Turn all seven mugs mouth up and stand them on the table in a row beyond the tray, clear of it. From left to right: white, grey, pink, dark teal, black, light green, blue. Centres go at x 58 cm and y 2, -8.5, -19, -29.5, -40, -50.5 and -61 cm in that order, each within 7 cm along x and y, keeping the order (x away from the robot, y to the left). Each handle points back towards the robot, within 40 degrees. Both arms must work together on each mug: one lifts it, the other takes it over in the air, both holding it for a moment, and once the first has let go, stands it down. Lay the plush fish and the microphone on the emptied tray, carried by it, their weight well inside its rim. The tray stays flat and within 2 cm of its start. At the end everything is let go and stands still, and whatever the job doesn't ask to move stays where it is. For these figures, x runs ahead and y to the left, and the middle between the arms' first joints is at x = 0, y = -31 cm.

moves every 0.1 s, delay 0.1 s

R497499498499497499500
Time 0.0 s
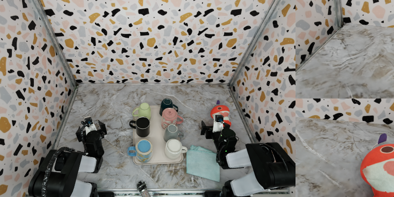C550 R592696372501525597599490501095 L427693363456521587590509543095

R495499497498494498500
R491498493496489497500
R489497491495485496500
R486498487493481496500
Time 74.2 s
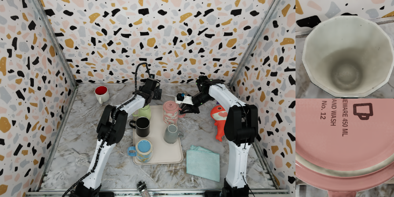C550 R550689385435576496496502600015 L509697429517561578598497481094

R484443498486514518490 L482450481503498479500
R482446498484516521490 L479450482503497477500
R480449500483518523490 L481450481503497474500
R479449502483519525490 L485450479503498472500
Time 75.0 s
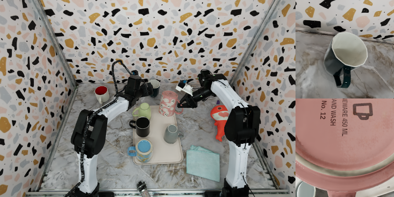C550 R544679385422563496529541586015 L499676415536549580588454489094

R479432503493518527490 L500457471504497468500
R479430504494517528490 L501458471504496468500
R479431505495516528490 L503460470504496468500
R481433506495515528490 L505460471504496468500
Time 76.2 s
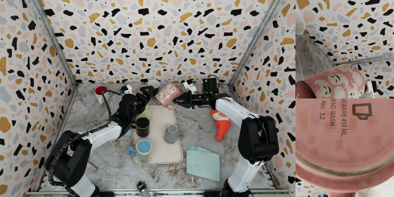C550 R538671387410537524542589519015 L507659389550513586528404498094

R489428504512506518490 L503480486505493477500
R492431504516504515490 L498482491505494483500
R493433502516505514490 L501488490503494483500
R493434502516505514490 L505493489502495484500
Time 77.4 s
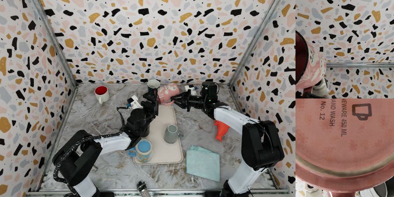C550 R534667388411527537523596484015 L515653381542490590487401495094

R497434500525501508490 L498505497500498497500
R498435500526500507490 L496504498
R497435499527499506490 L497506498
R497435499528498506490 L497507498
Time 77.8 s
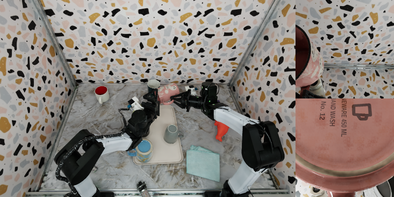C550 R534667388412527539521596482015 L516653381541488591485401494094

R497435499528498506490 L497507498
R497438499527498506490 L498507498
R497447500524498505490 L499504499
R497461502519498504490 L500502499
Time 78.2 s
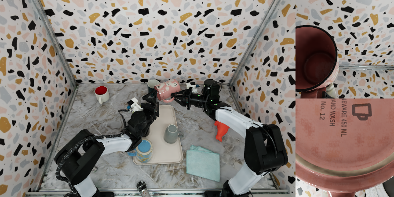C550 R534657387411520541519598493015 L515655380540489591485401494094

R498474504514499503490
R499483505511499502490
R499487505509500501490
R499490504507500501490
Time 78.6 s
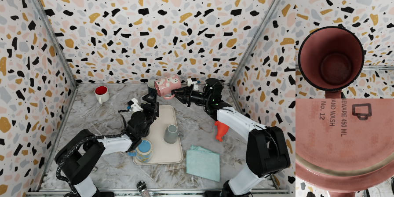C550 R533653387410515541517599502015 L515655380540488591485401494094

R500493504504500501490
R500496503
R500500503
R500503502
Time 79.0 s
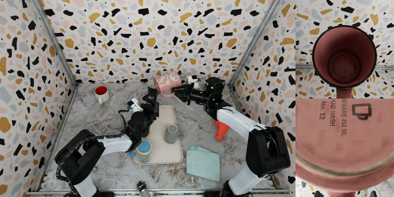C550 R533649388410511542516598507015 L515655380540488591485401494094

R501506502
R501506502
R501506502
R500506502
R500505502
R500504501
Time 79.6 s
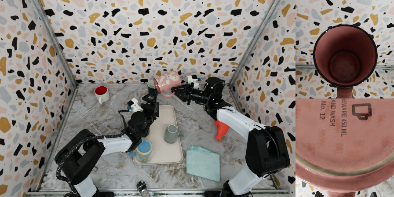C550 R533650388410512542516598507015 L515655380540488591485401494094

R501502500
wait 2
L505498510500499501500
L511496520501498502500
L514493529
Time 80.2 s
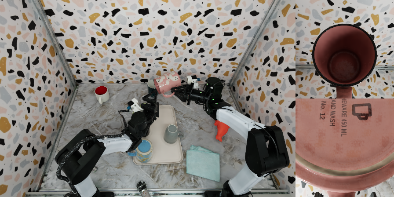C550 R533650388410512542516599507015 L516656382539490591485401495094

L515487534
L512485532
L509487530
L508490525
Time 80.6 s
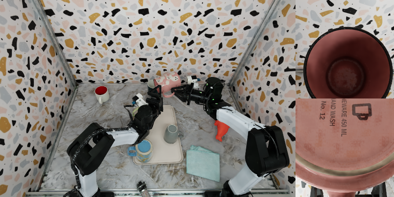C550 R533651388410512541516599506015 L520655390538489592485401494094

L506492516
L506492514
L506491513
L506491515
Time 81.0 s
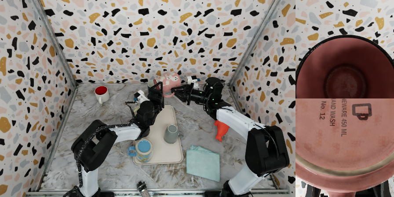C550 R533651388410512541516599506015 L522654395537489592485401494094

L505492514
L504492513
L505492513
L505492513
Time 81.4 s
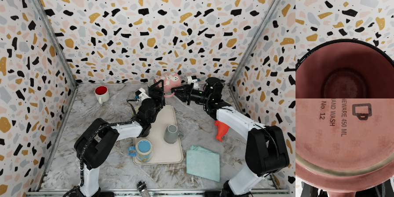C550 R533651388410512542516599505015 L523654397537489592485401494094

L503492510
L502493508
L500493506
L500493506
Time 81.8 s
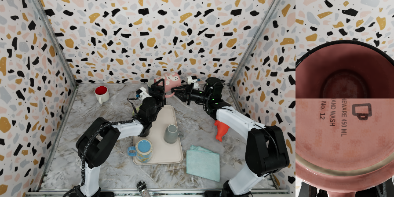C550 R533651388410513542516599505015 L524654399538489592485401494094

L500493506
L500493506
L500493506
L500495503
L502498500
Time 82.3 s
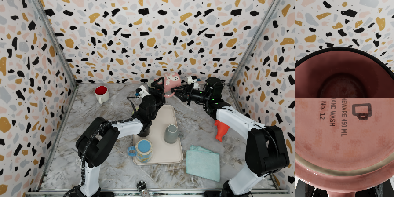C550 R533651388410513542516599505015 L524653400538489592486401494094

L501498500
L501498500500500500460
L501498500500500500460
L501498499501500499460
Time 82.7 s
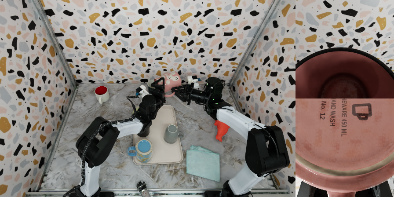C550 R534651389410512543516599505015 L524653400539490592487401494087

L500497499501500499460
R499500498 L500497499501500499460
L501498499
L500498499
L500497500
L500498500
L500498500
L500498500
L499498500
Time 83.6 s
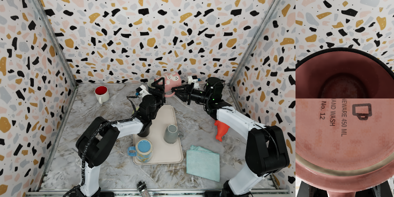C550 R534651389410512543516599505015 L524653400539489592487401494088

L500498500
L500498500
L500498500
L499498500
L499498500
L500498500
L500498499
L500498500
L499498500
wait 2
R499501499500500500536
R499500499500500500536
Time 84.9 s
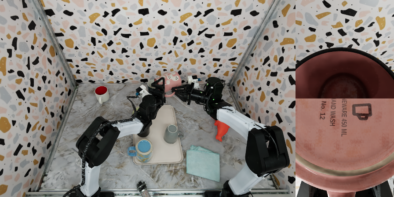C550 R534650388410512542516599507022 L524653400539489592487401494088

R500502500499501500527
R502511507496503499500 L499494499
R502512507496503499500 L499494499
R502511507496503499500 L499494499
R510511503496503499500 L495495501
R519510498496503498500 L491495503
R528508493496503498500 L487496504501501503490
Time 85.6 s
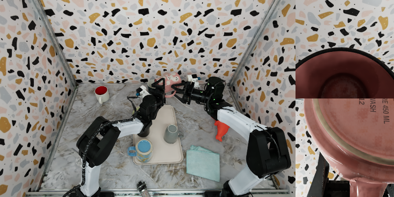C550 R533648386409510540515598510050 L524654401539491592487401495088

R536504490496503498500 L482495506502502506490
R537505489498502497500 L480495505502504512490
R532509487499499496500 L479495503502506516490
R526518487500497494500 L478493501502508519490
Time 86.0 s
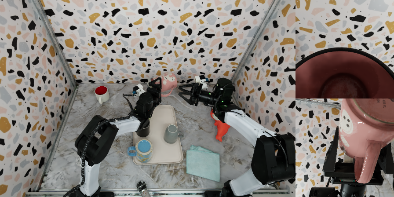C550 R543646382409509541516598514050 L518659405540498592499400498088

R522525487501495492500 L478487498503510521490
R519527487504494491500 L478485498504511523490
R518528487506493490500 L479486498504512524490
R515528486508492489500 L480488500504512525490
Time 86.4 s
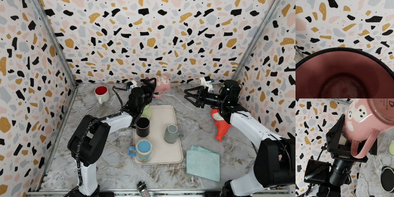C550 R548649379408512536522595524050 L509662408545511589523403501088

R514529486509491488500 L480488501504512525490
R511529486510491488500 L481483503504513525490
R511528486511490488500 L480479504506513525490
R509527488513490488505 L480478505506513525490
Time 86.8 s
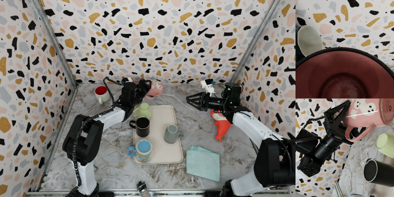C550 R551655375406517531528588538050 L502668411548527584546411503088

R508528489513490488505 L481482505506513525490
R507532489512489488505 L481490506505513526490
R507535489511489488500 L482497507503513526490
R508534488512489488500 L483507510501512527490
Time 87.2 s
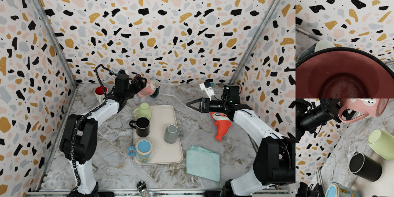C550 R552661371406524524533572560056 L492666415547538580569428494088

R508533486512488488500 L484517512500512528490
R508532486512488487500 L486525512498511528490
R509533486512488487500 L486528512497511528490
R510534485512488486506 L488528514498511528490
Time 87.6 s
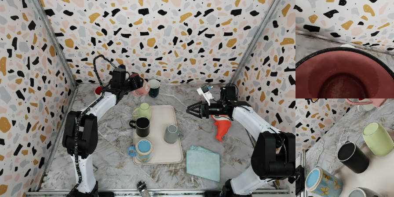C550 R552667368406530517531553578056 L487672420542552575585448488088

R511535485511488486506 L488525516499510529490
R512534486510488486500 L489526518500509529490
R512534485510488486500 L491527520500509529490
R512533484509489486500 L494530521499508527490
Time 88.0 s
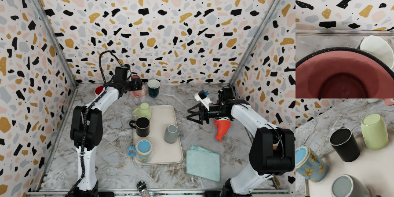C550 R554673366408537513527534590062 L485680426535561571593470480088

R512533484508489486500 L496532521499507526490
R512533484507489487500 L497533520499506523490
R512533483505490487500 L501531517499505519490
R510529483499493490500 L503520510499504513490
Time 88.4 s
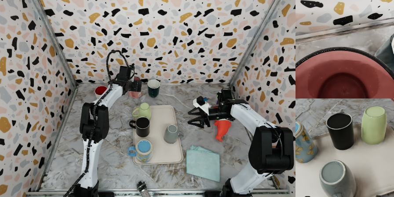C550 R556678364412546511517508598062 L482693435523570568596494474088

R510529482497494491500 L504516508499503508490
R509527482495495492500 L504511507500502504490
R509527482494496493500 L504509510
R508524482492497494500 L503507507
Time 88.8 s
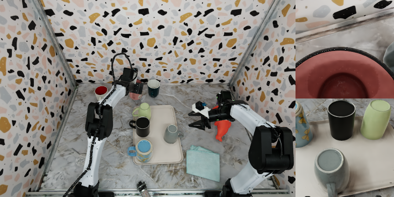C550 R557682363415551511510496599062 L484699438521572566596499471088

R507522483491498495500 L503507505
R507520484490499495500 L502504503
R507519484490499496500 L503503503
R506518484489499496500 L503506503
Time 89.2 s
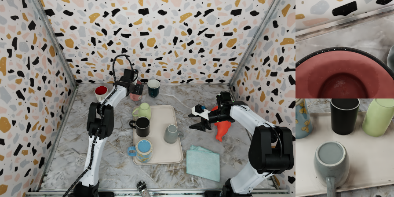C550 R558684363416554510507491599062 L484701438521572566596499471088

R506518483489499496500 L502510502
R506518483489500496500 L502514501
R506518483488500497500 L501515499
R505516483488501497500 L501513499
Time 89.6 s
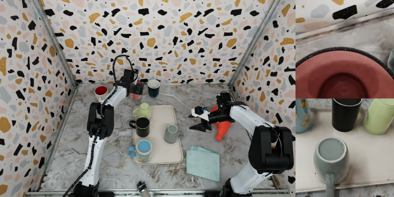C550 R558686362417556510504488599062 L484702439521571568596499471088

R505513485488501498500 L501512498
R504513485487502498500 L501512497
R504512485487502499500 L501512497
R504511486487502499500 L501512497
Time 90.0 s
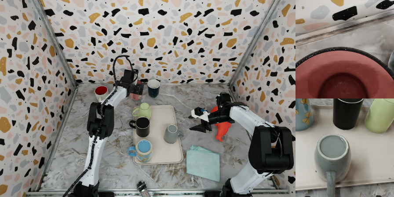C550 R558687361418557509504489599062 L484702440521570568596499471088

R503509488489501499500 L501512496
R503506491491501500500 L500511495497500501490
R502505494494501500500 L500511495497500501490
R501502497496501500500 L500511494496500501490
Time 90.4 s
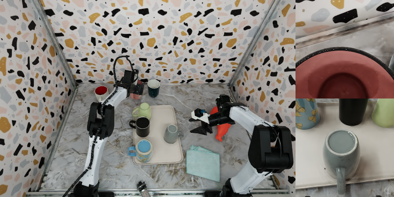C550 R559689358419558505505497600062 L484702440521569570596500471088

L500511494496500501490
L499511494496500501490
L499510494496500501490
L499510494496500501490
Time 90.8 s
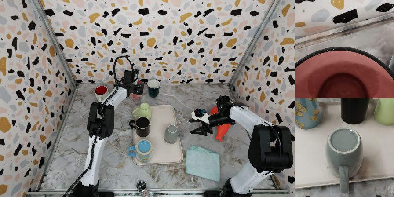C550 R559689358419558505505498600062 L485702441521568570596500471088

R495509502500499500500 L499510494496500501514
R491519502 L499510494496500501509
R488527502 L499510494496500501508
R486530502501498500500 L500508495496500501500
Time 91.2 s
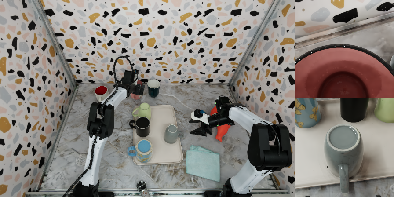C550 R559694358419558504506502600062 L484703440521569570596500471094

R485529505503498500500 L499508495496500501500
R485528507504499500500 L499508495496500501500
R486526507505499500500 L499508495497500501500
R487523508505500501500 L499508495497500501500
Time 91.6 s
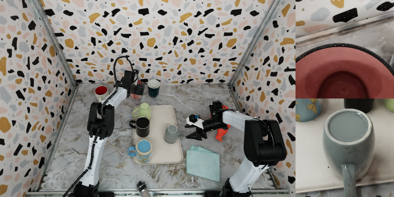C550 R555704357419558501504504600062 L484703440521569570596500471094

R489518508505500501500 L499508495497500501500
R492511508505500501500 L500508496497500501500
R493508507505499500500 L500507496497500501500
R493506506504499500500 L499506496497500501500
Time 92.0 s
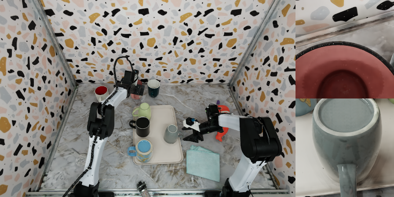C550 R553709358419558503505502600062 L485703440521569569596501471094

R492508503503499500500 L499506496497500500500
R492509502 L499506496497500500500
R493509502 L499507496497500500500
R493509503503499500500 L499507496497500500500
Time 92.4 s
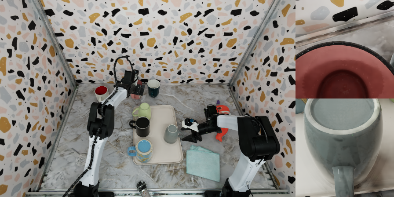C550 R552712358419558503505502600062 L485703440521569569596501471094

R494507502503499500500 L499507496497500500500
R494505502503499500500 L499506496497500500500
R495502502503499500500 L499506496497500500500
R496501502503499501500 L499506496497500500500
